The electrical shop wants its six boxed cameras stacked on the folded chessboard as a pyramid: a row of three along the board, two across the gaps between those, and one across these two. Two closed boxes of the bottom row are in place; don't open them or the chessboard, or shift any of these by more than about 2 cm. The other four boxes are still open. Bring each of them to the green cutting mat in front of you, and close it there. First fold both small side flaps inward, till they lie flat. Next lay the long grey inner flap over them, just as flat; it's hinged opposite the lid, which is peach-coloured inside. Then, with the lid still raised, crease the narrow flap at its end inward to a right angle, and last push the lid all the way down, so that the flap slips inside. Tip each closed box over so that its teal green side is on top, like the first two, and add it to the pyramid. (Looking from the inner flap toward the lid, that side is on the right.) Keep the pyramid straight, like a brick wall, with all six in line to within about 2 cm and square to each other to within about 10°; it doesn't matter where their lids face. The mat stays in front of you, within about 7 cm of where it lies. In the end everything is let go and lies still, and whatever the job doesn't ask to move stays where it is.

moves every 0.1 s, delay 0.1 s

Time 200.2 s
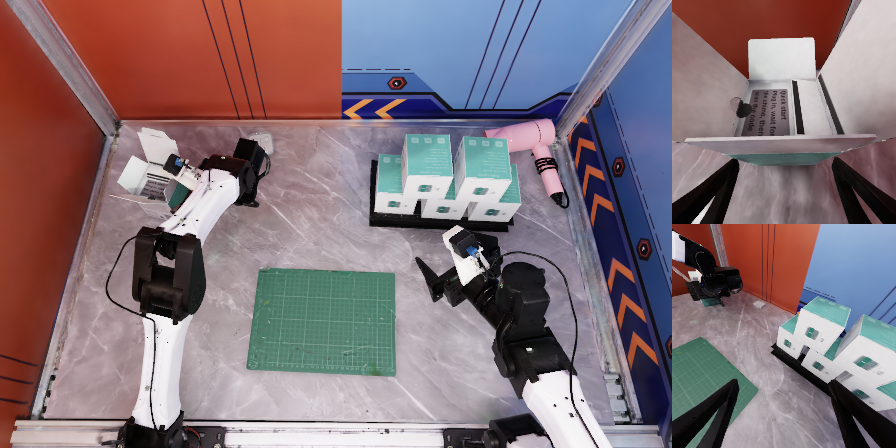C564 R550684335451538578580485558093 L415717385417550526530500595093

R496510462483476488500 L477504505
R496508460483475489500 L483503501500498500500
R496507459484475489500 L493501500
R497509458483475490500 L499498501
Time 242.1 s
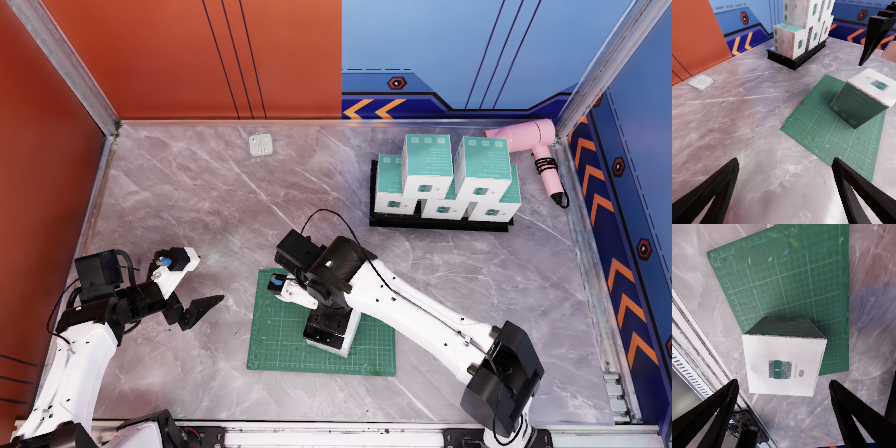C564 R501704312496600498532503595092 L441702328573550547556498417093

hold
R499506500499499499500
R499513499498499497500
R499512499498499497500
R499509499
R499504499
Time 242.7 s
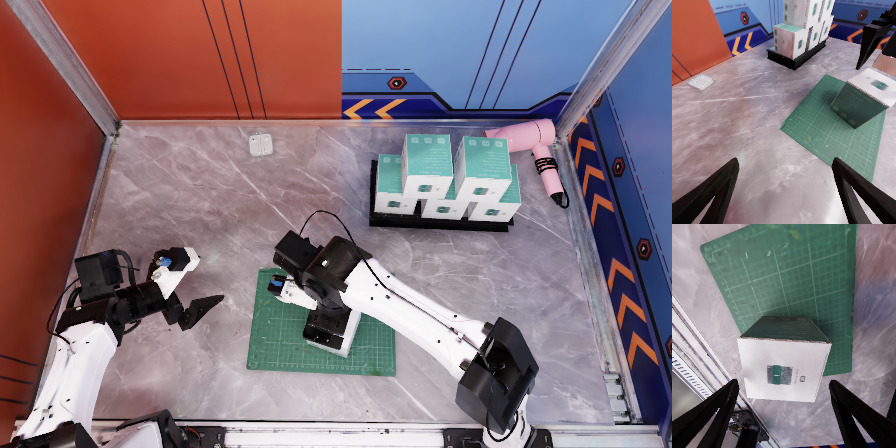C564 R501706312499600496532504595092 L441702328573550547556498417093

R499501499
R499501499
hold
R499505499
R499508500499499499500
R495512504500501499500
R492516508501503500500
R494522506502505501500
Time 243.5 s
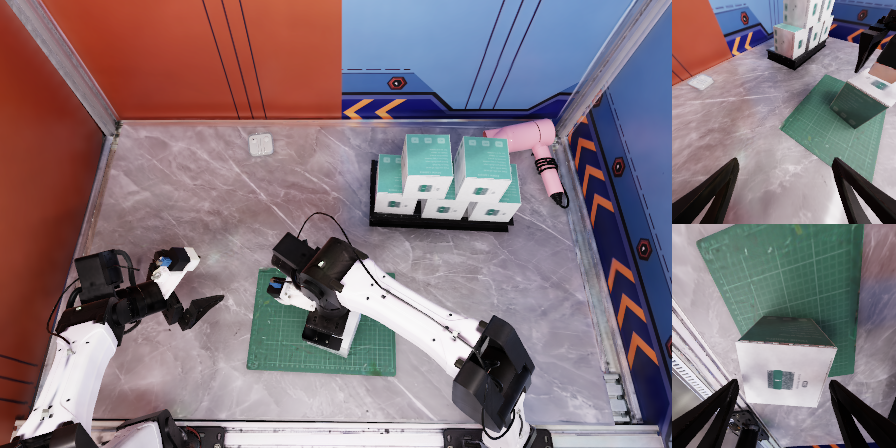C564 R501709312500600495532505595092 L441702328573550547556498417093

R497525503504507502500
R502521498502505500500
R504511497501503500500
hold
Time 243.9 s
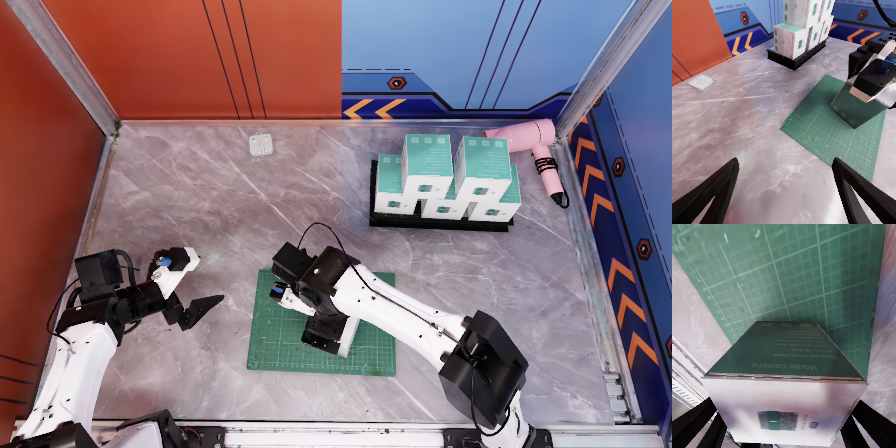C564 R501716312502600495535504593093 L441702328573550547556498417093

hold
R502498500501501501482
R502497500501501501482
R502496499501501501489
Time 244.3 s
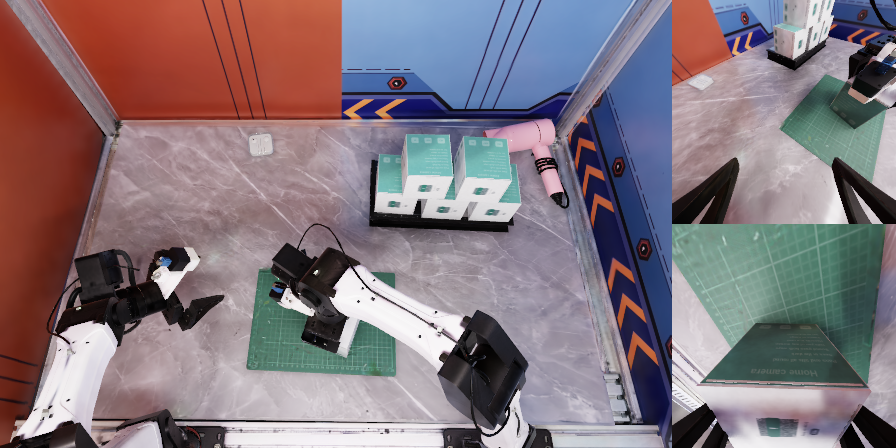C564 R501717312501600496536503593082 L441702328573550547556498417093

R502496499500501501494
R506495496499500499494
R509494494497500497494
R505481497499500499504
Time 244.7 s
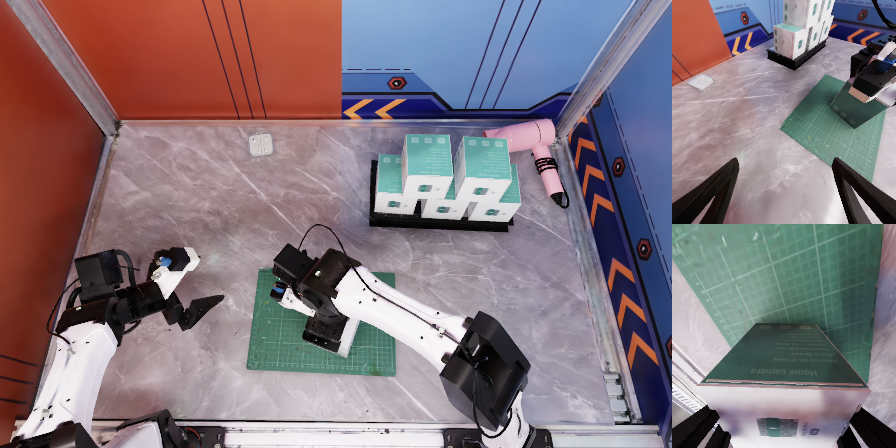C564 R501717312501600496536503593081 L441702328573550547556498417093

R499467501501500501500
R496468503
R495473504502500503500
R499484501
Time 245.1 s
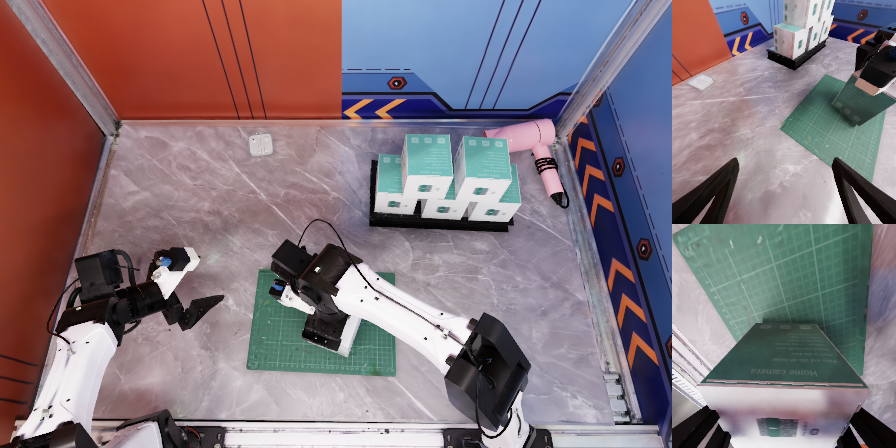C564 R501711312501600496536503593081 L441702328573550547556498417093

R501488500
R500488501
R498488502
R498490502
